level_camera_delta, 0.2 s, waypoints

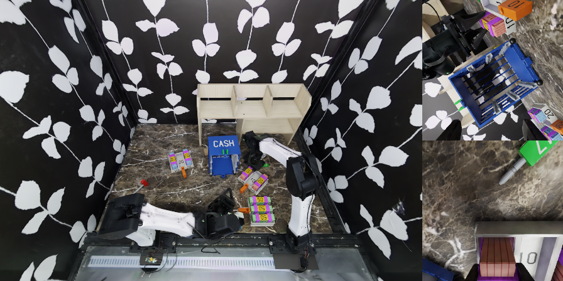R 228 832 491, 1 100 2, 68 1 -73, 35. L 65 733 300, 30 33 89, -54 83 -13, 60. Camera 883, 1 77 64, 100 -1 0

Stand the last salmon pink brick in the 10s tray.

R501501499499500499516 L506518492479501489484
